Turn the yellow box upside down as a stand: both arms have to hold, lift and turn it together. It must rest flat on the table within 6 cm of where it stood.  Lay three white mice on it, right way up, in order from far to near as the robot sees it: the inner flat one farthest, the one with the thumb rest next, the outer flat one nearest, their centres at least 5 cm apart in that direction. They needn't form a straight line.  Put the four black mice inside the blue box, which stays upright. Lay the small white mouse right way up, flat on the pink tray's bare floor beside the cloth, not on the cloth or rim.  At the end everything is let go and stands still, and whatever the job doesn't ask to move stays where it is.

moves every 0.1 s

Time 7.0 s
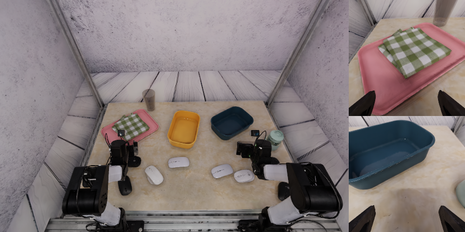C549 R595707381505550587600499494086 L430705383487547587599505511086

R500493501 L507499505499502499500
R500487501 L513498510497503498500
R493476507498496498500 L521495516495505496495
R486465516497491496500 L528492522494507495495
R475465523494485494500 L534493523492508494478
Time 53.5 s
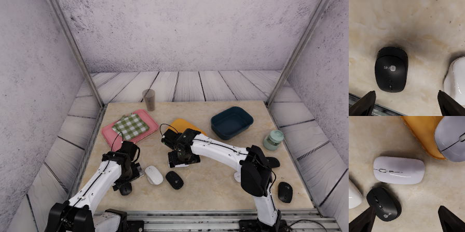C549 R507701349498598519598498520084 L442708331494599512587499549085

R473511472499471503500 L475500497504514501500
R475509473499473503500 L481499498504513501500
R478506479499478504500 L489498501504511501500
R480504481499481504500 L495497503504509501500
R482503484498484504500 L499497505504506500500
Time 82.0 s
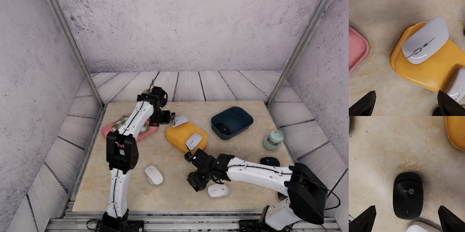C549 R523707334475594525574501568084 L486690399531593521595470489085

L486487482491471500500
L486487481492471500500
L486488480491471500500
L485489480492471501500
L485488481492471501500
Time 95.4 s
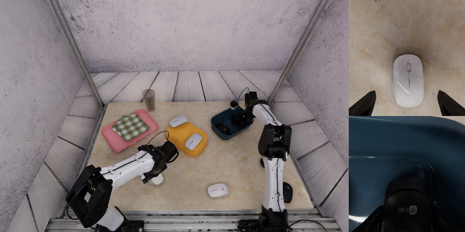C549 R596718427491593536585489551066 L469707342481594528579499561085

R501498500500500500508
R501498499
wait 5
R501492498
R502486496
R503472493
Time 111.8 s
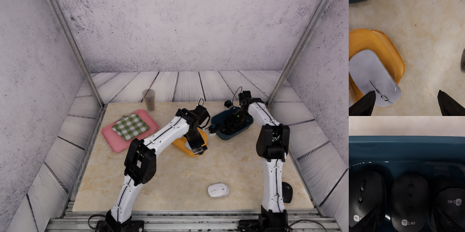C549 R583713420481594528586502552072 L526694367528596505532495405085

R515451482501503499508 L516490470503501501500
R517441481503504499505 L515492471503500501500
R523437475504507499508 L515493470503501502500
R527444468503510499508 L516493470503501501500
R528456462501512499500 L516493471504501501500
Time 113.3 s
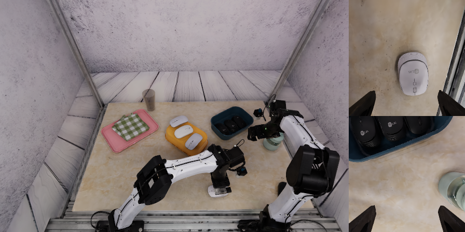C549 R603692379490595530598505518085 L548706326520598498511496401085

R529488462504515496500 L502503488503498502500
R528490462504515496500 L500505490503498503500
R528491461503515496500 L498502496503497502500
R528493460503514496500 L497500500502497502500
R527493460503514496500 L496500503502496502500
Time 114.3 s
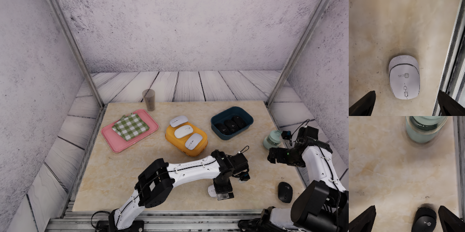C549 R620694348502594533598504483085 L550707322519598500512498401085

R520500457501512496500 L497499501
R517502457501512496500 L498499500
R514505456500512496500
R510508457500511497500
R508509461500510497500
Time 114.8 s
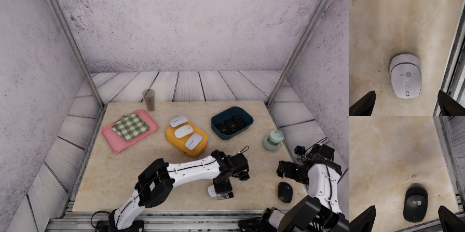C549 R626698331509594532594503465085 L549707323518598501513499401085

R505506470500507497500
R503506478501505497500
R502507483501504497500
R502508484501504498500
R502507487501504497500
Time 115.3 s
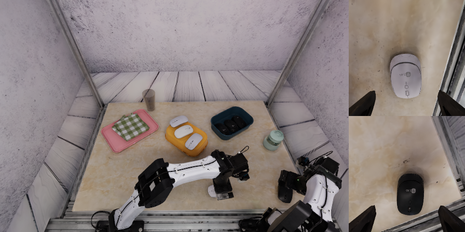C549 R626703322511595530590503457085 L549707323518598501513499401085

R503504490501503497500
R503500494502502497500 L501498500
R504500496501501497500 L501498500
R503502497501500497500 L501498500
R502504497501500497500 L501498500
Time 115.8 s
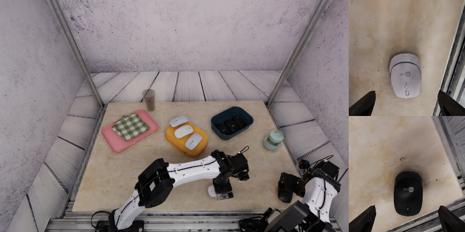C549 R626706321512595530590503456085 L549707323518598501513499401085

R502506497501500497500 L501498501
R503503498501501497500 L501498500
R503500499501501497500 L501498500
R504497499501501497500 L501498501
R503497498 L501498501
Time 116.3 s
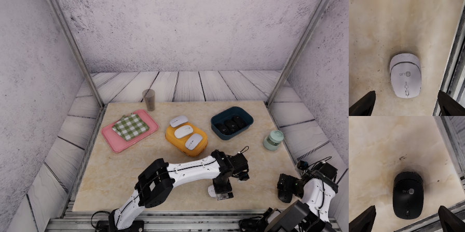C549 R627708321513594531590502456085 L549707323518598501513499401085

R502497497 L501498501
R502498497 L501498501
R501498497 L501498501
R501498498 L501498500
R501499498 L501498500
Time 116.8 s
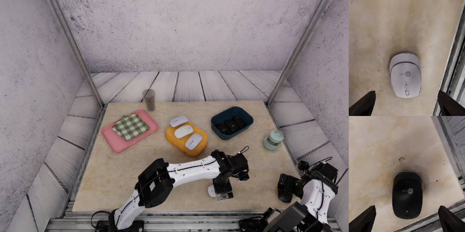C549 R627707321514594532589502455085 L549707323518598501513499401085

R501500498 L501498500
R501500498 L501498501
L501498501
hold
hold
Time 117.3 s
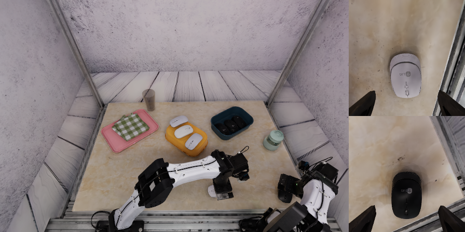C549 R627707321515594531589501455085 L549707323518598501513499401085

hold
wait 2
R499505501 L500505500500497500500
R499510502 L500510501500495500500
R499520503 L500520501500494500500
R501527504 L499531501499494500500
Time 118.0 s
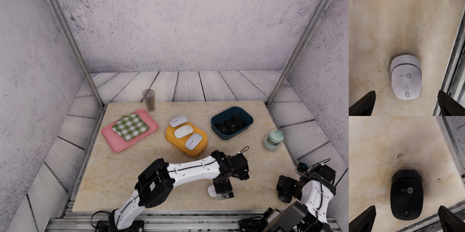C549 R626711319514595530589501455085 L549709323519598501515499401085

R503529505 L498537501499495501500
R505527506 L500536501500496500500
R507517508503501497500 L502530501
R508510508504501497500 L501527501
R507503508504501497500 L500522501
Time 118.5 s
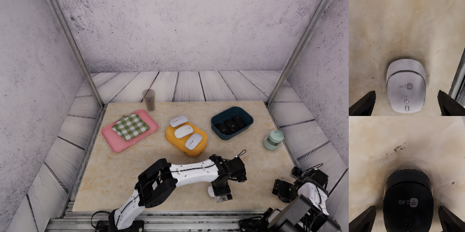C549 R626720319514595529589501455085 L550715323521598502517499401085

R505501507503501498500 L498521500499498503500
R502501506 L496521499499498504500
R502501504 L495521499499498504500
R501501503 L495521499498498504500
R500502503 L495522499498498504500
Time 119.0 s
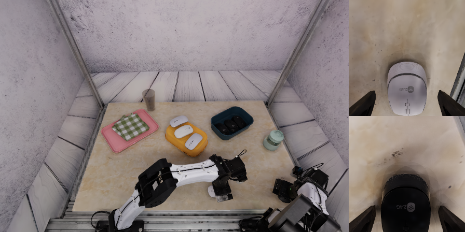C549 R627720320515594531589500455085 L550716323521598503517499401085

R500501503501500501460 L495520499498498504460
R500501502501500501460 L495514498499499503460
R499500502500500501460 L498505499500499501460
R499500501500500501460 L498504500500500501460
R499500501500500501460 L498504500500500501460
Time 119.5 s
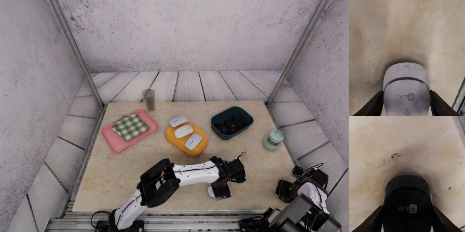C549 R628720321515594531589500454061 L549719323519598502518498402061

R499500501500499501460 L498504500500500501460
R499495500 L498499500
R499490500 L498494499
R498477501 L497481502
R498465502 L496468504500499501490
R497457506501497499490 L495458510500497500490
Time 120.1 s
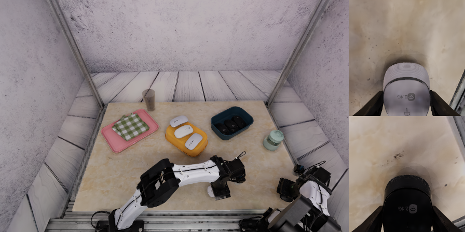C549 R627715321514594531589501455061 L548717323517599501519498402061

R494458506501495499490 L496452516501496499490
R492474502500496501490 L495461514501497498490
R493486498 L494471510
R495494497 L495479504
R497493499 L499479501
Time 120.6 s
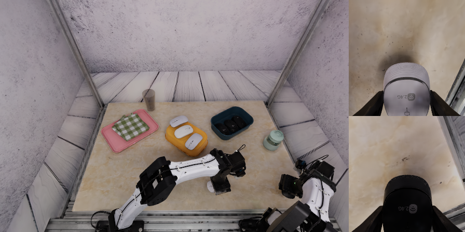C549 R626708322513594530590502457061 L547711326516599502522498402061

R500492501 L500479501501500497490
R501492502 L501478501501500497490
R502492503 L502478502501500496490
R502493503 L504480502502500496490
R501496501 L504486502501500497490
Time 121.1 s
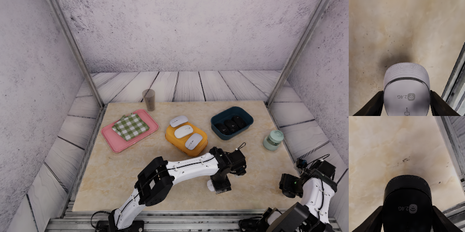C549 R626706322513594531591502458061 L547707326517598502522498402061

L502495502
L500502501
L498505500
L499505500
L499505500
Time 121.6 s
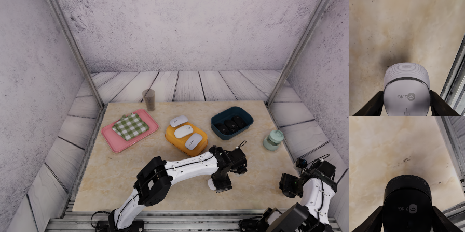C549 R626706322513594532591502458061 L548705327518598503522499402061

L500505500
L499505500
L499505500
L500504500
L499504500
L499504499
L500504500
L500504499
L499504499
L500504499
L499503499
L499503499
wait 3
R499498508500498499490 L498495500
R499496516500495499490 L497489499
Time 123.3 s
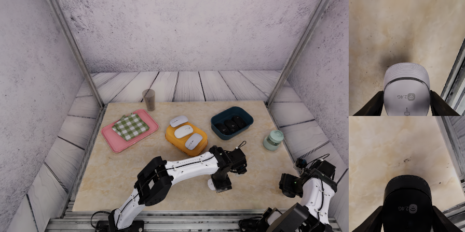C549 R625706323512594532592502460061 L547706327518598502522498403061

R499494523500494499490 L489483508500496500490
R501494525500494500490 L482477517501491499490
R499494531500493499490 L476473527501487498490
R497493536500492499490 L471470531501484497490
R494493540500491499490 L467470530502482497490
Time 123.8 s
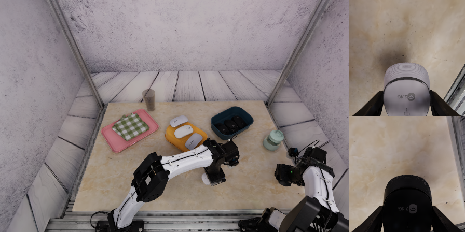C549 R622703335507594534597502474061 L540704335515599503534498406061

R494493541499492499490 L465472527502482497490
R493494540499493498490 L464476525502482497490
R491495539499493498490 L464478525502481497490
R490496538500493498490 L464479525502481497490
R489497537499493499490 L464480525503481497490
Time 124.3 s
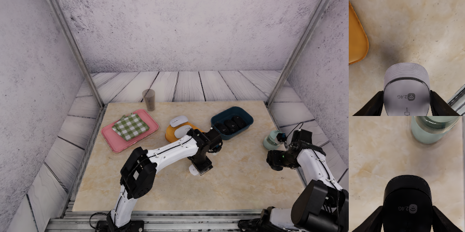C549 R617699352501594535599502490061 L525700345512599505555497416061

R487498538499493499490 L464481523503481497490
R485498538499493498490 L463481521504480497490
R483499536499493498490 L463482521504480497490
R483500536499494498490 L463482521504480496490
R483501535499494499490 L462484522504479496490
